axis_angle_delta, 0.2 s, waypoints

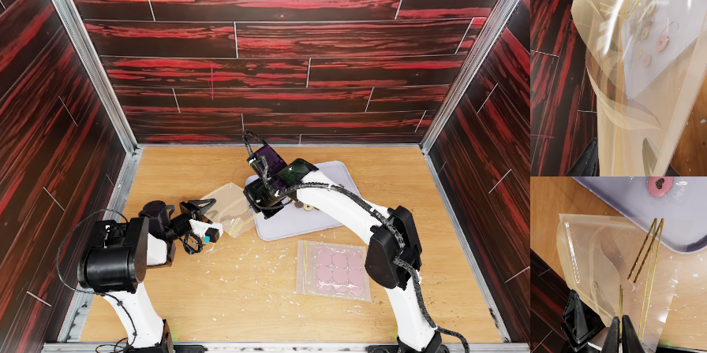R 359 91 158, 21 46 -86, -69 -56 -46, 1. L 392 210 102, 67 -71 -20, -33 -4 -94, 37. Camera -126 52 899, 63 0 -78, 0 -100 0

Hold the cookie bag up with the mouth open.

right position: 0.0 0.0 0.2; rotation: 0.39 0.76 0.52 0.6; gripper: 3.0
left rotation: -0.05 0.11 -0.99 0.3; gripper: 3.2
